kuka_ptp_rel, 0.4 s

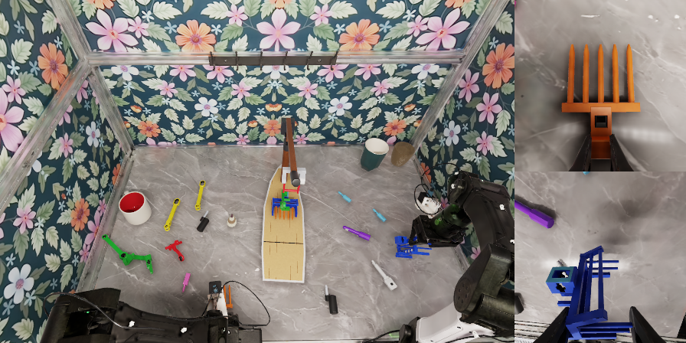R joints -23 91 74 -74 -9 -20, 259 -392 127, 3 14 -99, -5 -99 -14, 55. L joints -87 71 25 -46 -29 -94, 90 169 17, 49 5 -87, 10 -99 0, 18. Camera -107 72 900, 63 -1 -78, -1 -100 0

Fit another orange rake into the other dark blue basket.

R: PTP_REL {A1 5.55, A2 -6.38, A3 -7.01, A4 8.34, A5 -7.25, A6 -1.28}
R: GRIP(43.4)
L: GRIP(6.3)
